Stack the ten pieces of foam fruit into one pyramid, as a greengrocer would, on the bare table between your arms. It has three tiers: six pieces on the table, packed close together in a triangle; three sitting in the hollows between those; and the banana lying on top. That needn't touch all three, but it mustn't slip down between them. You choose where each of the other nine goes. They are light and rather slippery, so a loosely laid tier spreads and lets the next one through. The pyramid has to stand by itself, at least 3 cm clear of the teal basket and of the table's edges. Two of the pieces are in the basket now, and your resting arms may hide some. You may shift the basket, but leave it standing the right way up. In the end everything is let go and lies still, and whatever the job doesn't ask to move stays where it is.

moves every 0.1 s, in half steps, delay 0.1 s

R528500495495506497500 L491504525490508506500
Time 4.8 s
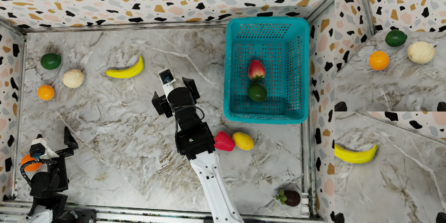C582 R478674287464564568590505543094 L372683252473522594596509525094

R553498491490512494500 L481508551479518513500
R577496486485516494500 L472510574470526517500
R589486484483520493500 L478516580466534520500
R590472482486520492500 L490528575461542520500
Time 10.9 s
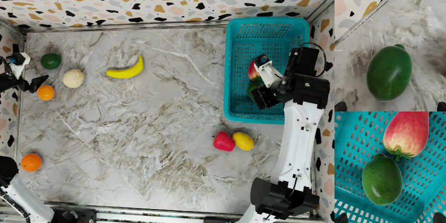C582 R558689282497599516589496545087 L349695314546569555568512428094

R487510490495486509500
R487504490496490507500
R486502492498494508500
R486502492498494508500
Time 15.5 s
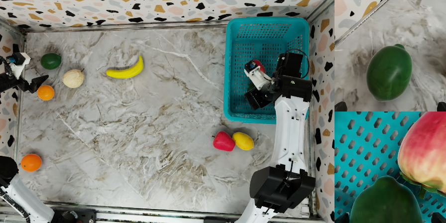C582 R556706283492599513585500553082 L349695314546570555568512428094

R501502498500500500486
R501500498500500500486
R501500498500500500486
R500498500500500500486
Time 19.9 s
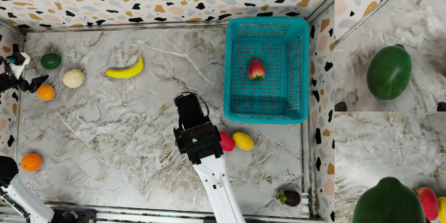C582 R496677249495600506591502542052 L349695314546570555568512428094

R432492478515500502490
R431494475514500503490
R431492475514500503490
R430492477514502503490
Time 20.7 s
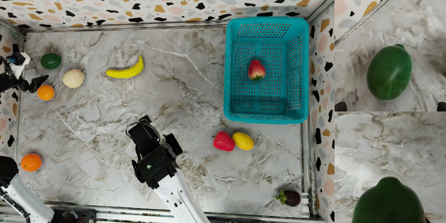C582 R472683236494600508587502549052 L349695314546570555568512428094

R461506496510506503490
R465514497509506500490
R462520495507504499490
R470518497505504498490
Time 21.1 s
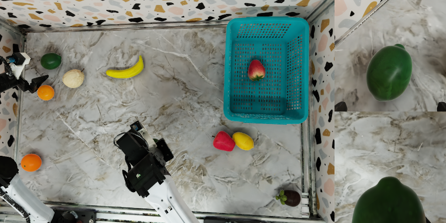C582 R465684233492599510587502550052 L349695314546570555568512428094

R478522502507506499490
R487522507507508499490
R489522508507508499490
R486518508506506501490
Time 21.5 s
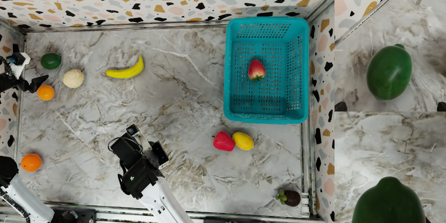C582 R462688231493599510587502550052 L349695314546570555568512428094

R486518508506506501490
R489518508507506499490
R487518507505504498490
R489516508505504498490
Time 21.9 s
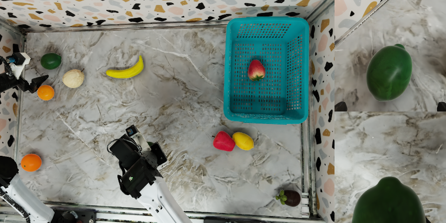C582 R460690231492599510587502549052 L349695314546570555568512428094

R492512509505504498490
R497506510507504499490
R497504510507504499490
R498502508505504498490
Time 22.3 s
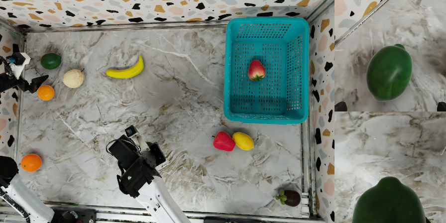C582 R459692230492599510588502548052 L349695314546570555568512428094

R497498510504504500490
R499498511504504500490
R498498508
R498498508
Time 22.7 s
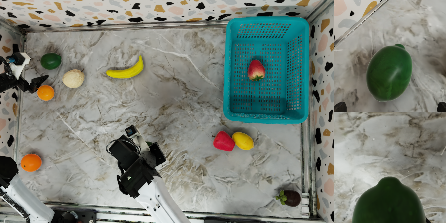C582 R459692231493599511588501547052 L349695314546570555568512428094

R499498506
hold
hold
hold
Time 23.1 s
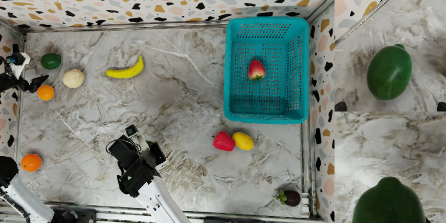C582 R459692231493599512589500547052 L349695314546570555568512428094

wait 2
R499522502 L511512513499502513494
R498544499 L519522524500504525494
R501546498 L517522523498504524500
R506556494 L528538527496508528500
R502550497 L526554524493508528500
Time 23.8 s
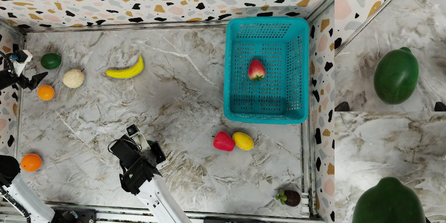C582 R459697232493599513589501547052 L350694318540572557566521428089

R502542497 L519560515490506526500
R502538497 L513560510489504519500
R502532497 L509550508490502513500
R503528495 L508544507492500509500
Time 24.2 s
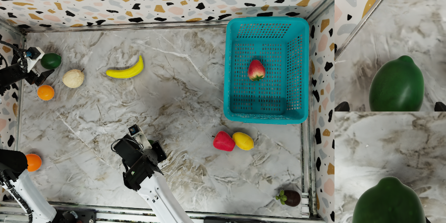C582 R459702232492599513589501547052 L353698321533577555561527425089

R506526494 L509540505492500507500
R507522492 L511536501494502503500
R507516492 L514534503495502502500
R508514491 L515538502493502501500
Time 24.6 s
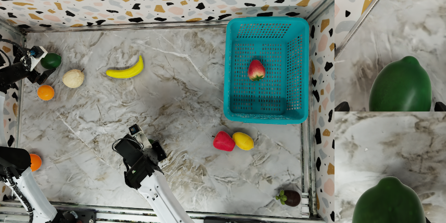C582 R458704232492599514589501547052 L352701323530578555560529426089

R508512491 L515542506493502501500
R509512489 L516540504493502501500
R509512489 L515536497493502501500
R508510491 L513530493493502501500
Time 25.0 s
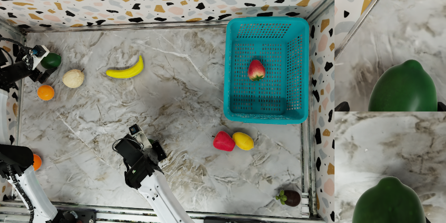C582 R458705232492599513589501547052 L353703324530578555560529425089

R504506493 L512526495494502499500
R502502497 L512526495494502499500
L510526494494502499500
L510524494494502499500
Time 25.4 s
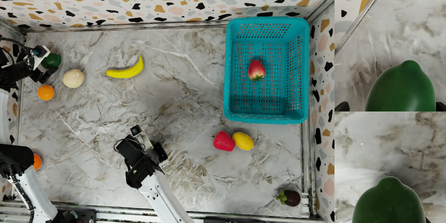C582 R459706231493599512589501546052 L353703324530578554560529425089

L509520496
L505514496
L501504498
L497494501
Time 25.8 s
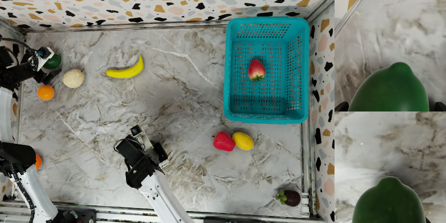C582 R459706231493599512589501546052 L355707323531580551559526424089

L497494501
L497494501
L497494501
L497494501
L497494501
L497494501
L497494501
L499494502
R500500500500498500522 L499494502502498501493
R500500500500498500522 L499494502502498501493
R500500500500500500515 L499496502502500501486
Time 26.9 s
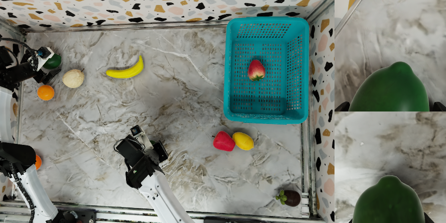C582 R459706231493599512589501546065 L355707323531580551559526424084

L499494502502500501486
L501494503502500501486
L501494503502500501486
L501494503502500501486
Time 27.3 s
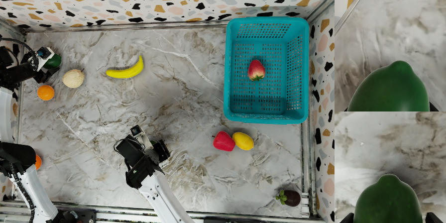C582 R459706231493599512589501546072 L355707323531580551559526424067

L501494503502500501486
L502494501502500501486
L502494501503500499486
L502492501501500498493
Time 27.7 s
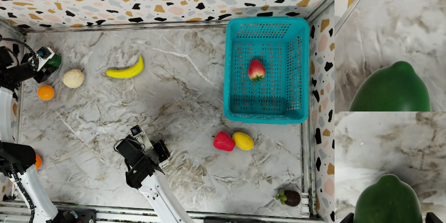C582 R459706231493599512589501546072 L354708323530580551559526424055

L502488501500500500493
R501478498 L494474490500500500493
R503458495 L489464478
R505430491 L482450462
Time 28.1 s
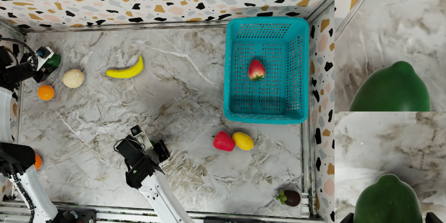C582 R460706231493599512589500546072 L354706323530580551559526424055

R502402492 L477428460
R515388497505484503516 L467412456504496500490
R532390495503470502516 L466414451503492499490
R562416496499458497509 L487432442501490498490
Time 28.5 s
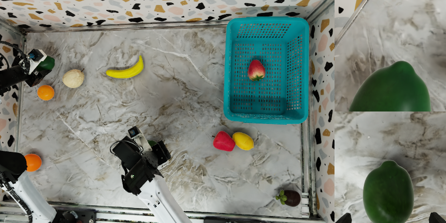C582 R460698230494599512588500548079 L353699318529581551560526424055

R580438501496456495500 L508446440501492498490
R590460507496454495500 L533468441
R594472504497454498500 L547474453
R593484497495452497500 L560484463504498500490
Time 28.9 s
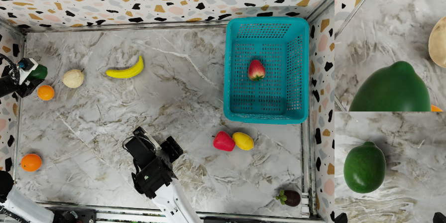C582 R470689232493599511578498562088 L352689307528581551563525426055

R591488498496452500500 L566490468504500500490
R584488501497452501500 L565494470
R584488501498452503500 L562498466504500500490
R583488503498454503500 L561498465
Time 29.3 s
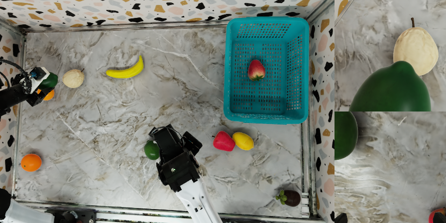C582 R487689234494600507564499577088 L365688297529582549561524424055

R581488502499454506500 L562496468504500500490
R581488499499456506500 L562496468504502500490
R581490499499456506500 L562498468
R579490498499456506500 L562502466504502500490
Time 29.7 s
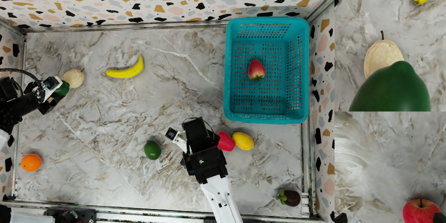C582 R502689236492599506551499586088 L376688290530582549558525422055

R579490498501456507500 L563504464503502499490
R569490495501460507500 L562502466504502497490
R559490492501462507500 L563502464504502497490
R542490491501468507500 L563502464504504497490
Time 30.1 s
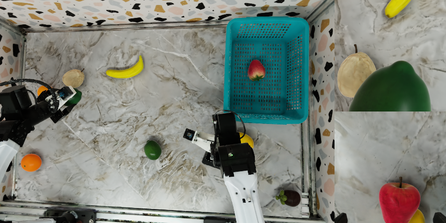C582 R516689239490599506537499593088 L388688282532582547554525420055

R533490491500472509500 L563502464503504499490
R516490488498480508500 L563504464503504499490
R504490489496486507500 L564506463503504499490
R495490488497490505500 L564508463503504499490
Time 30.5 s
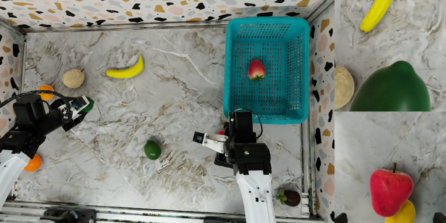C582 R522689240488599506527498596088 L400688274535582546549525417055

R494490490497494505500 L564506463504504497490
R494492490497496505500 L563506464504504497490
R494492490497498505500 L563506464502506497490
R495492493 L563504464501506498490
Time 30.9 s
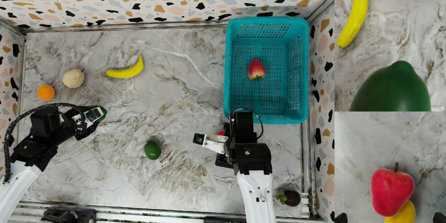C582 R522689239487599505525498597088 L411689266538581544544526414055

R496492495 L564506463501506498490
R498492499 L565508461501506498490
R499492502 L565508461501506498490
R500492504 L564508463502506497490
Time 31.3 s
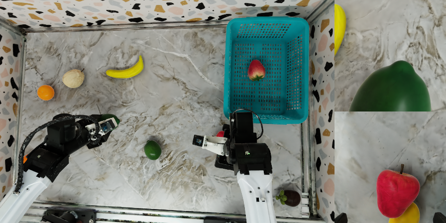C582 R521689238486599503524501597088 L423689258541581541537526411055

R502492505 L563508464502506497490
R501494503 L560508467502506497490
L551506474502504497490
L541506480502502497490
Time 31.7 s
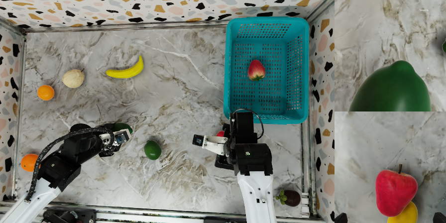C582 R521688238485599504524500597088 L434690251545581537530526408055

L524504490
L519504495
L519504495503498499490
L520504493
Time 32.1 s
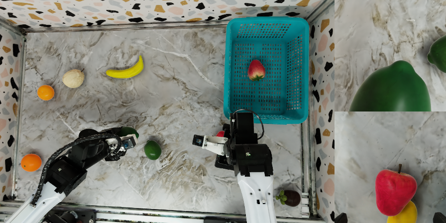C582 R521687238485599504524499597088 L439690248546581537528526408055

L520506493
L516506495501498498490
L514506496
L514508496501498498490
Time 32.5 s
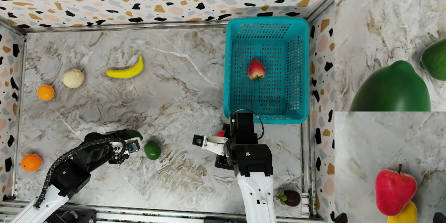C582 R521687238485599504524499597088 L442690246547581536526527407055

L514508496
L509506500
L504506505
L502506505
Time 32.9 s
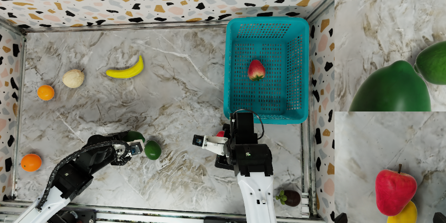C582 R521687238485599504524499597088 L444690244547581536525527407055

L502506505
L502506505
L502506505
L502506505
L501508503
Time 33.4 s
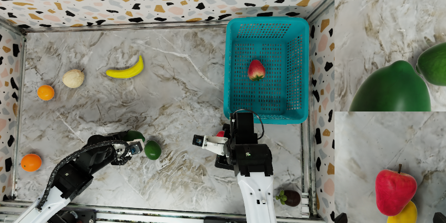C582 R521687238485599504524499597088 L444690245547580537526527407055

L501508503
L500508500
L500508500
L501508498
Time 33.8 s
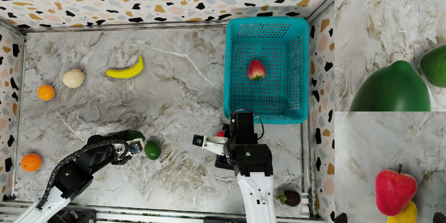C582 R521687238485599504524499597088 L444690245548579538527528408055

L499508497
R501518503500512500500 L488528500
R502534505500526500500 L478548506
R501546507498538499500 L476564505
R501548514500544500500 L482564508
R501534519503534499500 L495534509502506497490
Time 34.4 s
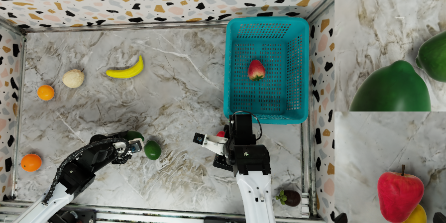C582 R521692237485599504535501594088 L441699244545582536528525408055

R501540519503534499500 L511520509506506494490
R500544516501536498500 L518512508507506492490
R502542513499530497500 L516512504505506496490
R499540513499522497500 L512514500
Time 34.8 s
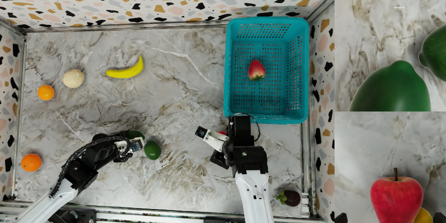C582 R521696238486599508551501586088 L441704245546581537528526408055

R497538514501514498500 L513508498
R497538510499510497500 L514508496
R496538507498506499500 L509510496
R495534509 L506508497
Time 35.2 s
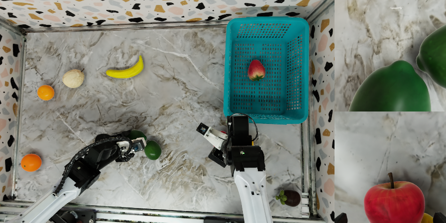C582 R521700239487599509558500582088 L442706245547580537527527408055

R495534509 L503504499
R494534506
R495532504
R495526504
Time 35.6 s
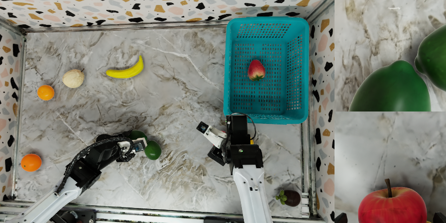C582 R521703240487599509559500581088 L443706245547580537527527408055

R495520504
R496516503
R496516500
R496516500
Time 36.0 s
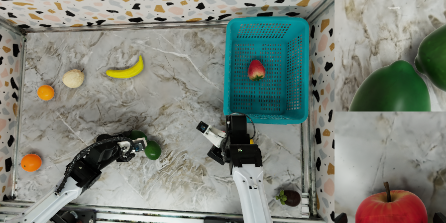C582 R521704240487599510559500581088 L443706245547580537527527408055

R496516500
R498514499
R500508500
hold
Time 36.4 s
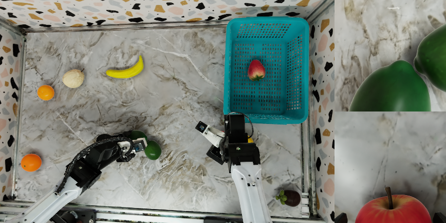C582 R521706240487599509558501581088 L443706245547580537527527407055

hold
hold
R500500500500500500493 L500500500500500500521
R500500500500500500493 L500500500500500500521
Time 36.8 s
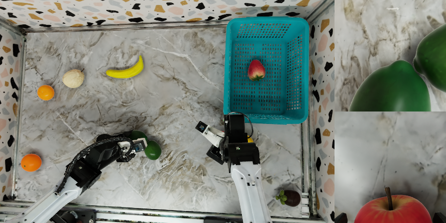C582 R521706240487599508558500581087 L443706245547580537527527407057

R500500500500500500486 L500500500500500500515
R500500500500500500486
R500500500500500500486
R500500500500500500486
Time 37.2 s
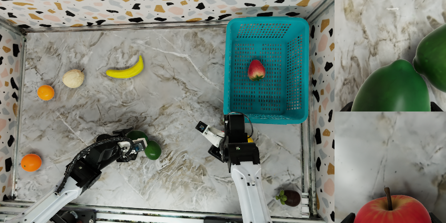C582 R521706240488599509558500581071 L443706245547580537527527407074

R500500500500500500486
R500500500500500500486
R498500499500500500486
R500500500500500500493
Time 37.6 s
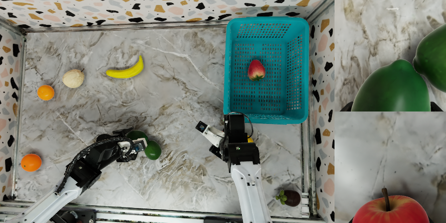C582 R521706240488599509558500581057 L443706245547580537527527407074

R500500500500500500493
R502480497500500500493 L491484492
R505460496 L481468485
R492438493 L464448475
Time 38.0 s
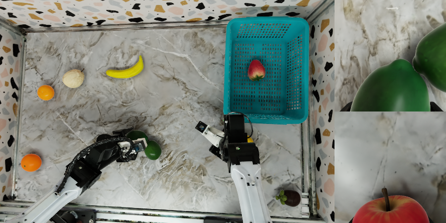C582 R521706240488599508558501581057 L442707244547580536526526407074

R480416495 L456428468
R460412498504486500490 L437432469501500503519
R447420496504472500490 L426448468497500510519
R442438493503462499490 L413472463492500518510
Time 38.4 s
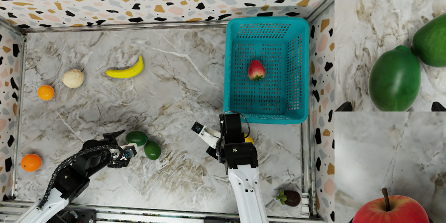C582 R517698240488599507555501583057 L436697241548579539527529408088

R441450490501454498490 L408486460490500522500
R439456491503448499490 L405494461488500521500
R438462493503446499490 L402496461488498521500
R438470493501444498490 L403498464488498521500
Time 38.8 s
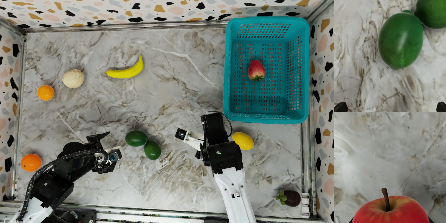C582 R506692239487599505536500593057 L423693239541583538527529408092

R437474494500444500490 L405498461487498520500
R437476494498444499490 L407500462487496518500
R437476494500444500490 L408500460486494517500
R432474494500444500490 L409500458484492516500
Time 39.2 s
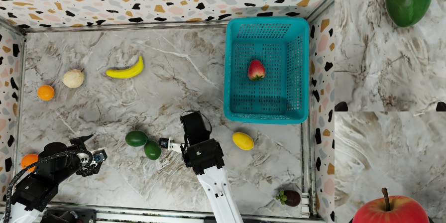C582 R495689239487599502509499600057 L409692236532587537528528408092

R433474492500444500490 L409500458484492516500
R431474491497444501490 L408498460483490514500
R433474492497444501490 L410496461483490514500
R432474490497444501490 L412494460484488512500
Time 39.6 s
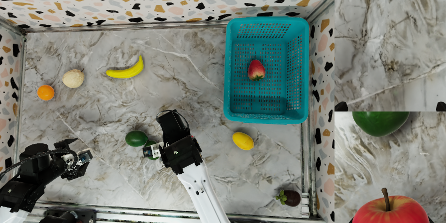C582 R483687239487599499481499598057 L394693233524591534534525409092

R432474487497444501490 L416490462484488512500
R431474484497444501490 L416484466485486510500
R429474483496444500490 L415482468485486510500
R429476483495442502490 L414482470484484507500
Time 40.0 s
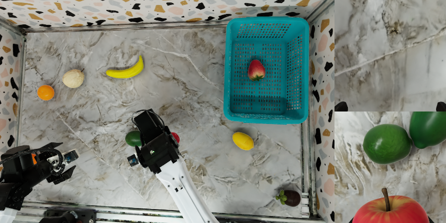C582 R471684239488599496456498590057 L380693230517594529541520411092

R431478484493442501490 L415486468483484506500
R432484482493444501490 L416490466479482504500
R431488480493444501490 L418490466479484504500
R442500477491450500490 L419488464480484503500
